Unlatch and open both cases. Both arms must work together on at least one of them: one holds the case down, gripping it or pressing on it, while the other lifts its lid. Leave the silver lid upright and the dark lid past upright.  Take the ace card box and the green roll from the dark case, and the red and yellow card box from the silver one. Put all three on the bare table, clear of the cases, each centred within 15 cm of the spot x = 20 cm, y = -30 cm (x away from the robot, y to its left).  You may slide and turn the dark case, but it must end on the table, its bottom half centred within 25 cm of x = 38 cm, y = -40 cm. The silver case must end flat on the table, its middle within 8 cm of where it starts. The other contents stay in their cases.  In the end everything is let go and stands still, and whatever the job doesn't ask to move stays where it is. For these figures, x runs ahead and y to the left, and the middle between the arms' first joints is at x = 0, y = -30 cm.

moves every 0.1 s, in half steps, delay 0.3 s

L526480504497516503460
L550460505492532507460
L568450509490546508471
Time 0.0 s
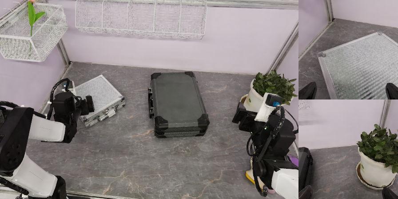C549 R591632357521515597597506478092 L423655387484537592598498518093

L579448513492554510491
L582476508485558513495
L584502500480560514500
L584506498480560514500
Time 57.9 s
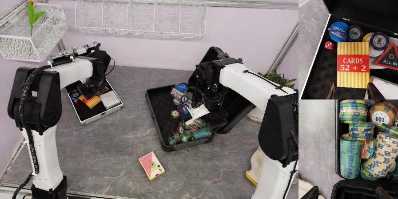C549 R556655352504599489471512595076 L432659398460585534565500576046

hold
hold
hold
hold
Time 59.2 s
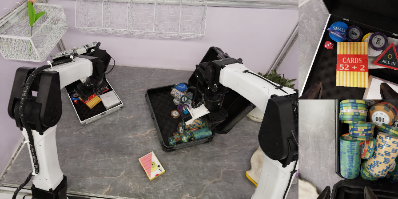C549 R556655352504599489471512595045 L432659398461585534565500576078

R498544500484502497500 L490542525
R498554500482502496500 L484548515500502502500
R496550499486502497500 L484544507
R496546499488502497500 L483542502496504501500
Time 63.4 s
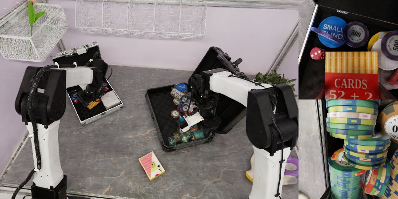C549 R555669351507597478472523593039 L430671399462586534570503571064

R495400476529494519490 L539468480506524499490
R495412448526498520490 L536472475506524499490
R493426431522500521490 L539464480509524498490
R487450429516504520490 L541456493513522497490
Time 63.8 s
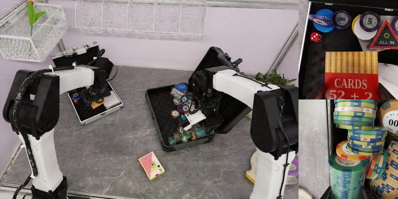C549 R556663350506599484470517594039 L437665393468587538580503560064

R466464433513504517490 L546460486513528497490
R444470438513506515490 L553468475511536496490
R435470451513504515490 L551472472509536496490
R426470453513506515490 L555472473509538496490
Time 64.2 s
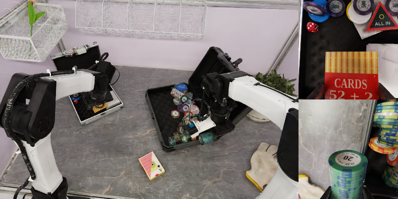C549 R559657338503599490471511595039 L442664388472587542586503551064

R424470456513508515490 L559472476511540496490
R427472459513506513490 L554474477511538496490
R421474460513506515490 L559474474511540494490
R418476461515504516490 L559472474511540494490
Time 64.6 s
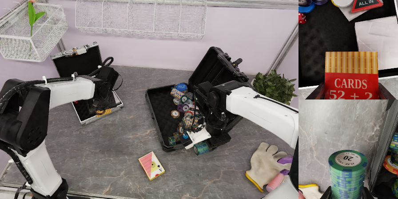C549 R550658329503600492469508595039 L449664381480587545594504534064

R425476469515504516490 L554472477511538494490
R427490467515502516490 L561472473511542494490
R429502470515502516490 L567474468510546492490
R443500479513500515490 L557476476510536492490
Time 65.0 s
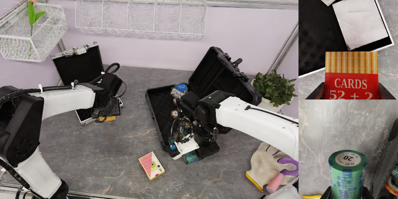C549 R539659321503600495466506594039 L456664374490588547599503515064

R452512485511502515490 L563474473510540492490
R462526494511504513490 L569476468510544492490
R472542490508502508490 L579474460512552490490
R473548484505498507490 L586472456513556489490
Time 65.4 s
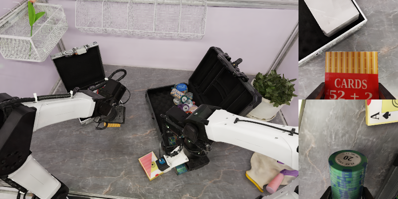C549 R533663315502600498464503593039 L463665368500588548600503496064

R473534494504500509490 L590474463518552485490
R472518506506500511490 L597476468520548484490
R473504510507502514490 L585500470516538485490
R475498509505500513490 L569512476513528487490
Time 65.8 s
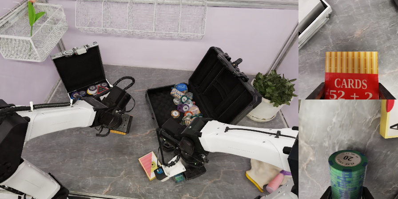C549 R533673311506600497464505593039 L474665359513588547595502470064

R478500505504500511490 L551520483508518490490
R481500504504500511490 L540514495508512492490
R480500506504500511490 L535512500508508492490
R481500504504500511490 L528510502508506492490
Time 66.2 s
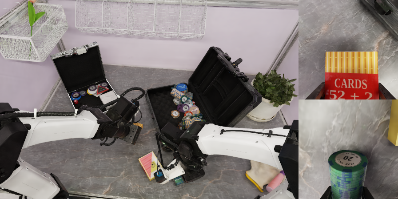C549 R533675311506600497465505593039 L482669352523586545589501455064

R479500503504500511490 L526512504506504491490
R479498503504500511490 L524510503506504493490
R479498503504500511490 L523500507506502491490
R479498503504500511490 L519496506506502491490
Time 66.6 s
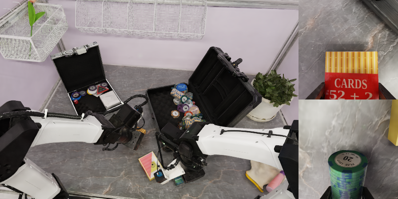C549 R533675311506600498465504593039 L484674350524587544588501452064

R479498503504500511490 L517498508506502493490
R479498503502500511490 L513502505505502495490
R479498503504500511490 L512506503503502495490
R479498503504500511490 L512504503503502495490
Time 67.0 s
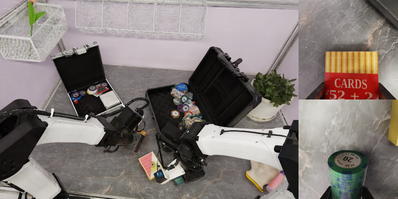C549 R533675311506600498465504593039 L484676350524587544587501451064

R479498503504500511490 L513498505503502495490
R479498503504500511490 L512498503
R479498503504500511490 L512498503
R479498503502500511490 L512498503
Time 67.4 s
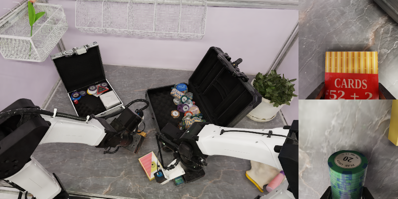C549 R533675311506600498465504593039 L484677350524586544587501451064

R479498503502500511490 L512498503
R479498503504500511490 L510498502
R479498503504500511490 L510498500
R479498503504500511490 L508498500
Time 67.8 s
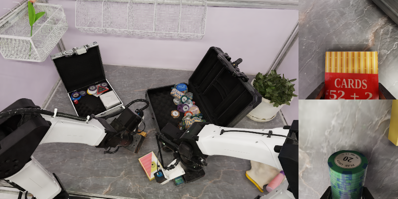C549 R533675311506600498465504593039 L485677350524586544587501451064

R479498503502500511490 L508498500
R479498503502500511490 L506498499
R479498503504500511490 L504498501
R479498503504500511490 L504498501
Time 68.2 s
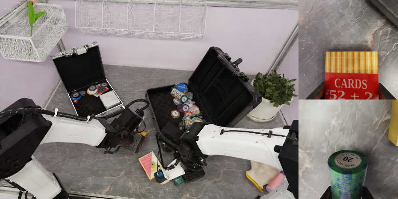C549 R533675311506600498465504593039 L485677350525586545587500451064

R479498503504500511490
R479498503502500511490
R479498503504500511490
R479498503504500511490
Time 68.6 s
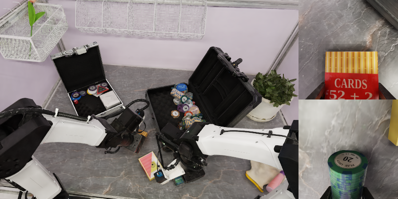C549 R533675311506600498465504593039 L486677350526586545587500451064

R489498502501500504523 L496500501500498502518
R500500500500500500523 L492500500500498502518
R500464502499502506518 L492470500504498499514
R498424502497504516500 L491438502509498498500
R509402506497518522500 L469412501513492495500
R514392511500532529500 L451396501515484495500
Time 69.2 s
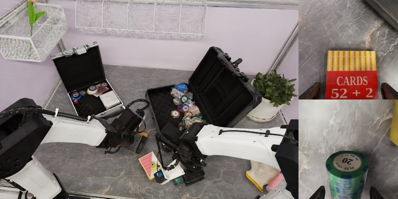C549 R534676311508600498465505593060 L486677350526586544587500450081

R521414507500536527500 L428408502513478499500
R523438499497536522500 L410434498505472503500
R517452498498532520500 L404456497501470506500
R515458499498534520500 L403462493501470506500
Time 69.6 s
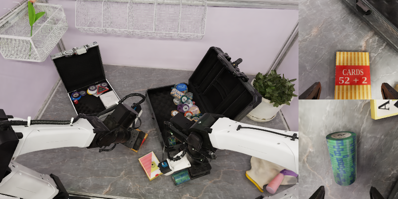C549 R538665314500600499477501597060 L483662349530580552588498452081

R516458500500534520500 L402460490501470506500
R515460499500534518500 L404462491501472504500
R516460500500534518500 L404464489499472504500
R516460500500536520500 L404462489499472504500
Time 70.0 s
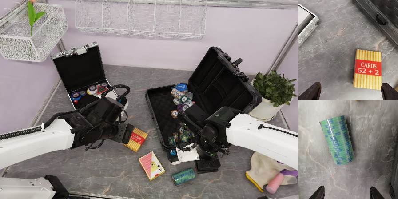C549 R543660316496600500495499600060 L471654350524578558593498463081

R516462502502534521500 L410462488499474504500
R520458502503538521500 L439470490499482504500
R523456505503542523500 L467478493499490504500
R525454506503544523500 L485488495
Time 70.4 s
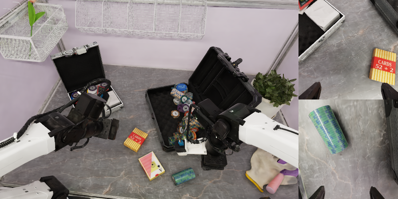C549 R548657318492600503513498599060 L457648349516577562597498476081

R521456505503540523500 L488490497
R511458505503534521500 L489486502
R500464502504522519500 L491486502
R495464505506518518500 L491486502
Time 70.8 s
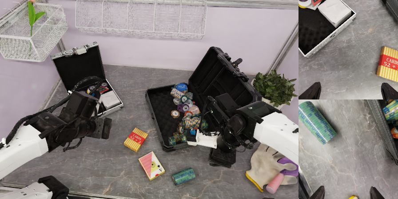C549 R555653319488599506535498594060 L455647348514578561598499479081

R494462507508516518500 L493490503
R496460509510516519500 L493492503
R498458510510516519500 L495496503
R495458511511516517500 L498498502
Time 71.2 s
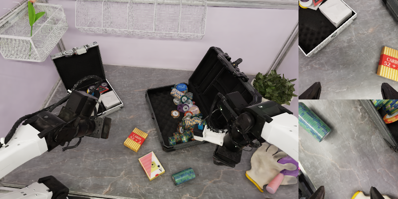C549 R558652319487599507546500589060 L454646348513578561598500480081

R495458513511516517500
R491460512511512517500
R487462511511508515500
R484464509511502515500
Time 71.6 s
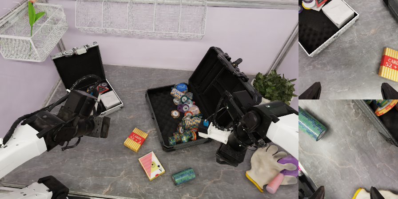C549 R560651320486599508553501585060 L453645348512578562598500481081

R482464508511500515500
R482466508511500515500
R481466510511500513500
R486470509510500510500
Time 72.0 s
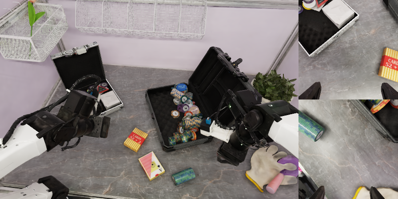C549 R561650320485599508556501583060 L453645348512578562598500481081

R491482504507500508500
R494496501
hold
hold
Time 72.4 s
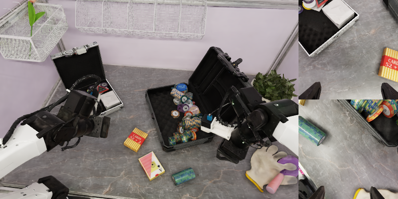C549 R559646321480597514556500583060 L453645348512578562598500481081

hold
hold
hold
R502504498
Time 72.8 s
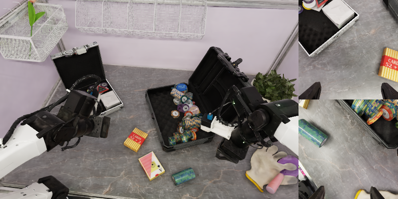C549 R558646321479597514556501583060 L453645348512578562598500481081

R502504498
R502504498
R502504498
R502504498
R502504498
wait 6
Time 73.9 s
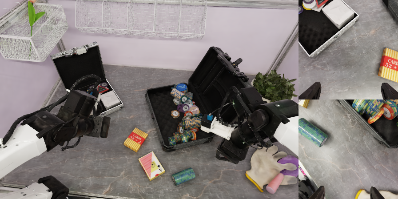C549 R558646321479597513556501583060 L453645348512577562598500481081

hold
hold
hold
hold
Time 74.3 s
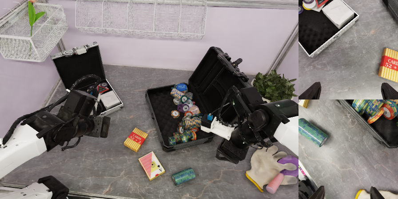C549 R558646321479597513556501583060 L453645348512577562598500481081

hold
hold
hold
hold
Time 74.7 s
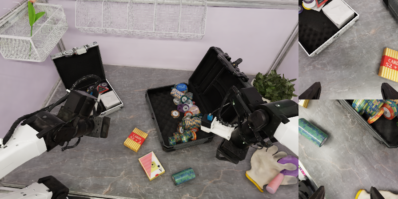C549 R558646321479597513556501583060 L453645348512578562598500481081

done
